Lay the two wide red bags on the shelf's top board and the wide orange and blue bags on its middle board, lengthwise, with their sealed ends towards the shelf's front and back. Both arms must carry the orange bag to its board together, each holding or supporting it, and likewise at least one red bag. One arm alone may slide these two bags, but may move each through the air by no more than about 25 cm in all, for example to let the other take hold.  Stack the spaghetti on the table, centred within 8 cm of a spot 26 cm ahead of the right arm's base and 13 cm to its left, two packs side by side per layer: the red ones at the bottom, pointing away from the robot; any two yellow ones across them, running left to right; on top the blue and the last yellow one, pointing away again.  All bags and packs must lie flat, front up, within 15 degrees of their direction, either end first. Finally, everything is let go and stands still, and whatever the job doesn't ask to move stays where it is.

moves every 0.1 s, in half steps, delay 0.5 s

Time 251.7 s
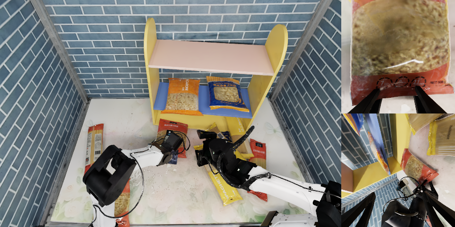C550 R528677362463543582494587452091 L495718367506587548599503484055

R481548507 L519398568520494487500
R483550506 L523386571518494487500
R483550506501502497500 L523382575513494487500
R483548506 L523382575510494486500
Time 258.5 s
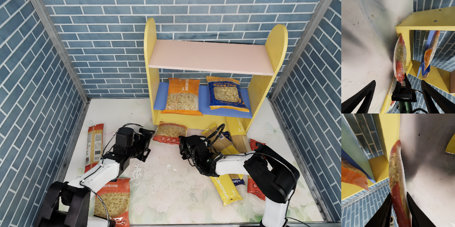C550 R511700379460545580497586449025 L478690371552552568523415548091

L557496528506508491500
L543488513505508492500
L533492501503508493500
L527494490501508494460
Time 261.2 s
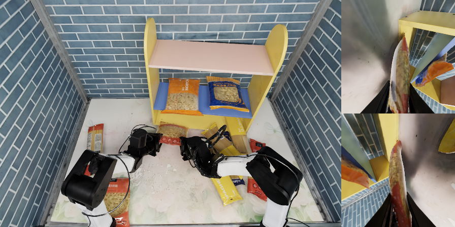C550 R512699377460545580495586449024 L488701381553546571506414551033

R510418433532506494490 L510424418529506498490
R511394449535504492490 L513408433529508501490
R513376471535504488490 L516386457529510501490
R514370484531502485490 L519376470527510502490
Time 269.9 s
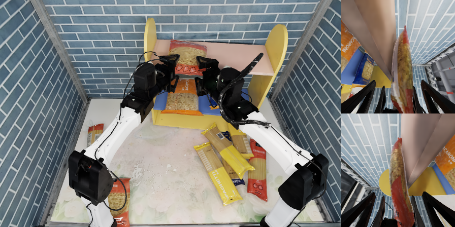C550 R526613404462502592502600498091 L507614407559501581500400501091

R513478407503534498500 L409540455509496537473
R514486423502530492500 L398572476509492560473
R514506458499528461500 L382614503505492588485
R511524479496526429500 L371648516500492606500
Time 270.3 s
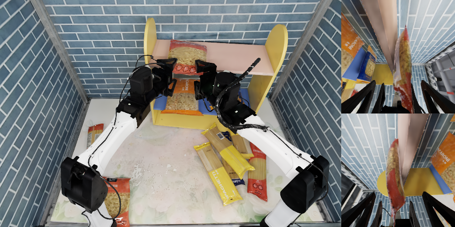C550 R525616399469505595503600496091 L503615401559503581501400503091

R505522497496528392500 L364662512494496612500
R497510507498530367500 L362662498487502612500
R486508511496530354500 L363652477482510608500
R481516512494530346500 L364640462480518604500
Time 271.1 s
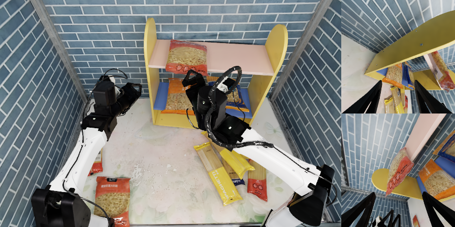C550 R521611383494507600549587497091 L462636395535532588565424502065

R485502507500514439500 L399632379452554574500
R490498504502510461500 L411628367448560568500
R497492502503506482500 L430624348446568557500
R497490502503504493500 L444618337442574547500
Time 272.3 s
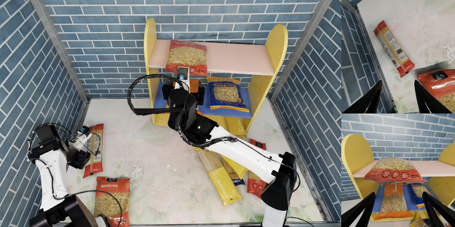C550 R514614386520501598598496480091 L406684346502590544588519456065

L552518444488526472500
L546512464489516474500
L542510476490508476500
L538510479490502476500
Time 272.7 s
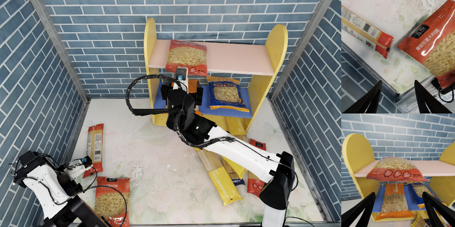C550 R512615386520501598598496480091 L405692321512596525566511425065

L537508480490500476500
L538510479490498476500
L536508482491498477500
L529506489493498481500
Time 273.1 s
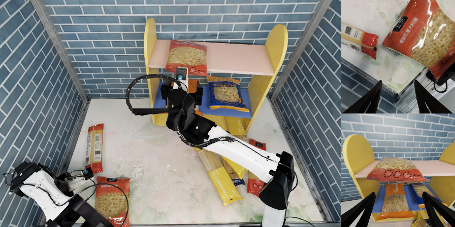C550 R512614386520501598598497480091 L407694315516596521554509416065

L518502496496498486500
L512500500497498492500
L506498501
hold
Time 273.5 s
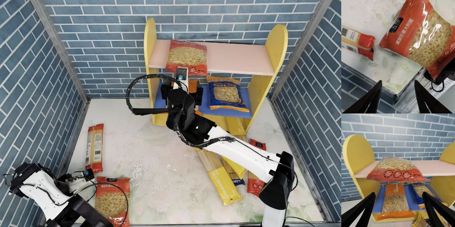C550 R512614386520501598598498480091 L409694313520596518553505416065

hold
hold
hold
R500500504500498500478 L488512500499504510500
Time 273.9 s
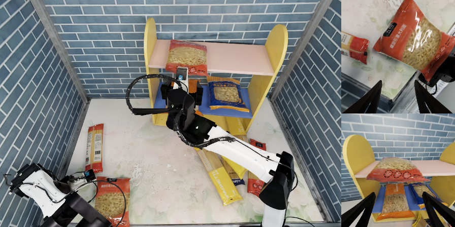C550 R512614386520501598598498480091 L412695312527595516554499416065

R501500509500498500478 L481526500495508519500
R501500525499498498488 L468556501492520536500
R498500539 L457580503489528551500
R503502557498496497500 L466592498487530548500
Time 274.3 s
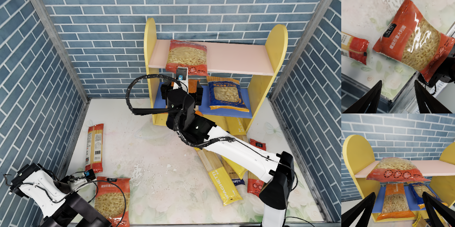C550 R512614386520501598598498480091 L412695312527595516554498416065

R506510567497494495500 L475590494489528540500
R507514571494494494500 L490570495492524529500
R506514574494494494500 L501554494495522522500
R504512571495496496500 L517532497499524517500
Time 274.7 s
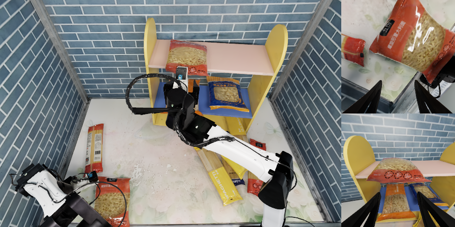C550 R512614387519501598598499481070 L413700312523597512549499413065

R509512567495498496500 L538520493497526511500
R513512558 L550508493498518508500
R512512546495500496500 L554504492500506507500
R507514526 L556504491498490504500
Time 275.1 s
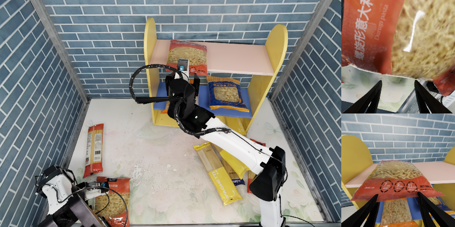C550 R513613398520500598598499480070 L415713309513599503536498407065

R505514511 L557504490497480502500
R503510486498500497500 L554504492494476501500
R503506463500502500500 L552506496497474502500
R500506427499502498500 L548506501497476502500
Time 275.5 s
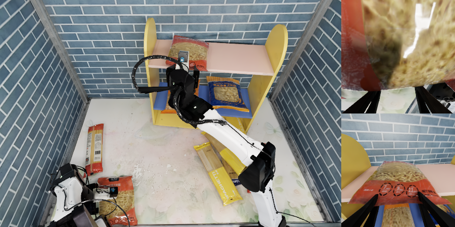C550 R514613407520500598598500480070 L422716310508600502522500402065

R500500397 L546504507499478503500
R494488395499500498500 L545504512502480503500
R498470405504498502500 L547502518504482502500
R514462439506502506500 L550502523506484501500
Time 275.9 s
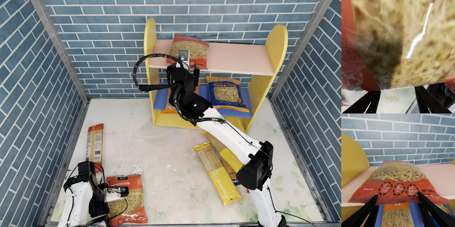C550 R515614409520500598598500480070 L431716310507600502524500403065

R525472464505504504500 L552502531508486502500
R522478479 L562500544510490501500
R518486484 L569496554514494500500
R517484485 L578492562516500499500
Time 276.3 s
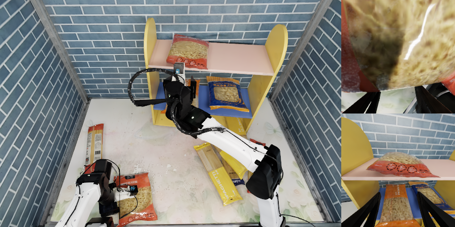C550 R511619397518503598598495482070 L440716309507600500528498404065

R516484483 L584490563515504498500
R516484483 L579486564517506497500
R515484486 L573486561517508497500
R510484489 L544468544515504498500
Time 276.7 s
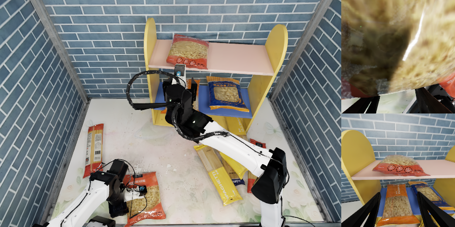C550 R511616393518502598598498482070 L449718308506600496528494404065

R503492493 L520452528509502499500
L504428521510492501500
R494508501 L498410513509484504500
R497508502 L508416505512448509491
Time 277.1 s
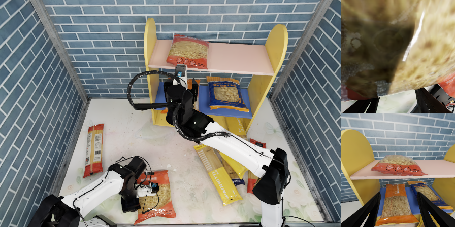C550 R512616392519502598598498481070 L460718312504600494523493403065

R497506502 L515430498514416515491
R497506502 L528454485519380519495
R498506504 L537466480526352519500
R497506502 L545472474535344514500
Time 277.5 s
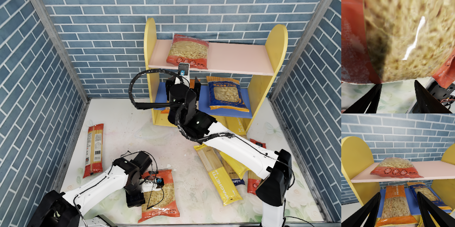C550 R513613390519500598598499481070 L464711315505600496523495403065

R498506504 L550474474542340507500
R497506502 L559472466548342498500
R497506502 L565470460555346490500
R497506502 L565468453555362482500
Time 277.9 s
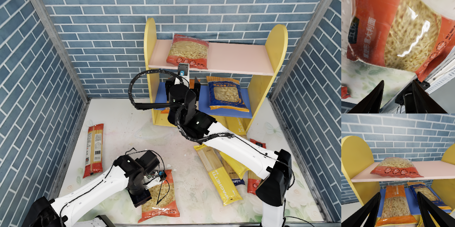C550 R513614390519501598598499481070 L469701312500600500554500416057

R497506502 L563468447554378476500
R498506501 L552472458546404476500
R499506503 L536478475540428477500
R498506501 L518482503530450484500
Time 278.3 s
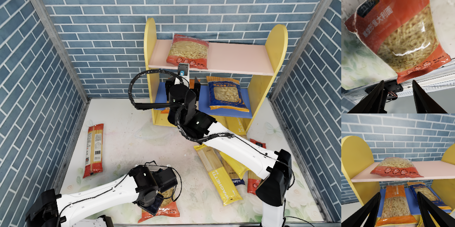C550 R513614390519501598598499481070 L476699304492599508590511458057

R498504501 L510486520524468490500
R499504503 L509486525519482493500
R499504503 L508488524516492495500
R498504501 L508488524514496496500
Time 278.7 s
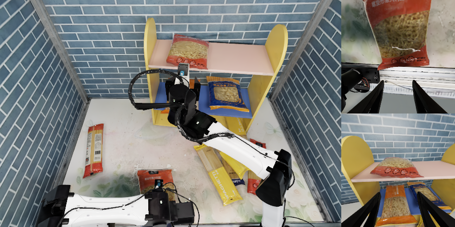C550 R513614390519501598598499481070 L485696291492597521600508503057

R498504501 L508488521515498498500
R499504503 L507490519512500497500
L504492514509502499500
L501496509
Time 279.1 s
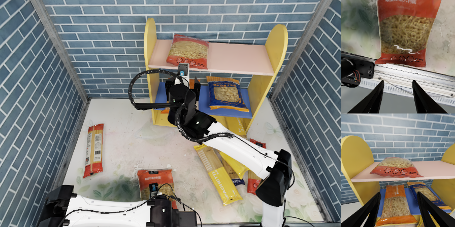C550 R513614390519501598598499481070 L486696290492597525598503520057

L500498504
hold
hold
hold
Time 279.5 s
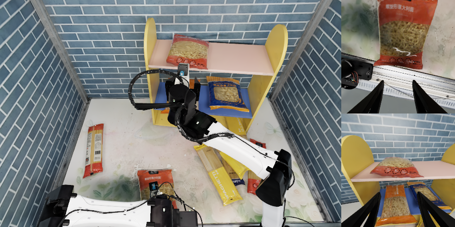C550 R513614390519501598598499481070 L487694292493596529598501522057

hold
hold
hold
L503514493491506496500
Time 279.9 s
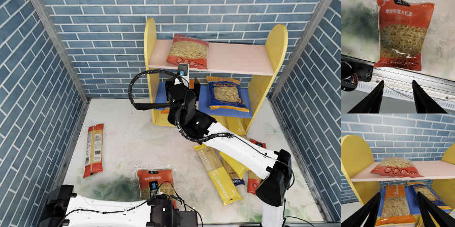C550 R513614390519501598598498481070 L487694293493595531598500522057

L507528489480510494500
L508558486463518485500
L508582483450524479500
L499596487452522483500
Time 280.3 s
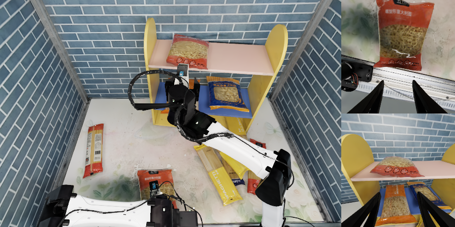C550 R513614391519501598598498481070 L487694293493595531598501521057

L497596492458522486500
L497578499470520490500
L498562508479516492500
L499540524486526492500
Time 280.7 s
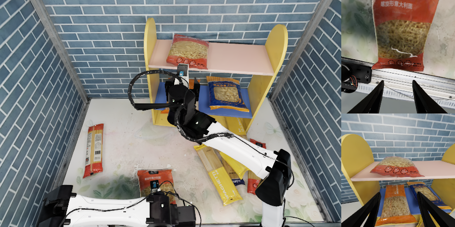C550 R513614391519501598598498481070 L486699294494597523598502517057

L495526541491536494500
L486518558496550493500
L481514564497560495500
L483512572500560496500
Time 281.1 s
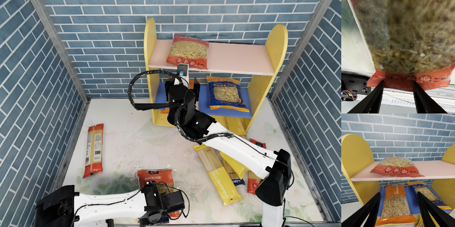C550 R513614391519501598598498481070 L481712295496600505599504511057

L490510579500558496500
L505506591501550494500
L516500605504544491500
L527498612505536490500
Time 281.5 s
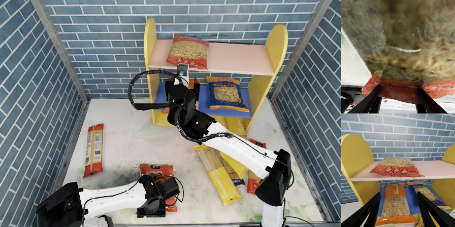C550 R513614391519501598598498481070 L478715302497600500600503498057

L533500614507528489500
L543500615510520489500
L547502614511512491500
L555500619519506488500
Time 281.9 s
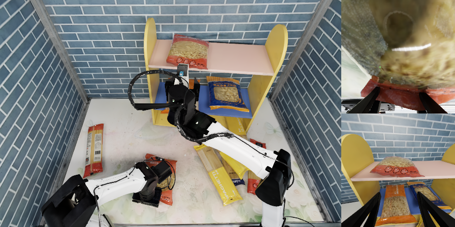C550 R513614391519501598598498481070 L474717314494600496597505476057

L558498624527500486500
R501502497 L562496626541490482500
R501504497498500504500 L567492630550482478500
R507534489491500527522 L566488626555472478500
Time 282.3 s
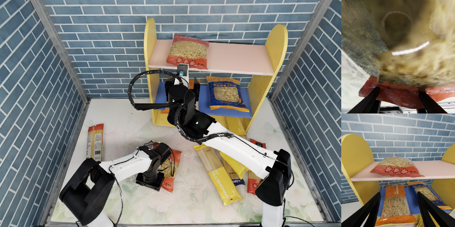C550 R513614391519501598598498481070 L477716330496600496594503466057

R512564478485500552522 L565484624557464479500
R519594462480498590512 L562482612556466480500
R523608446476496621500 L560482601556470480500
R528608431471494636500 L554480584554478481500
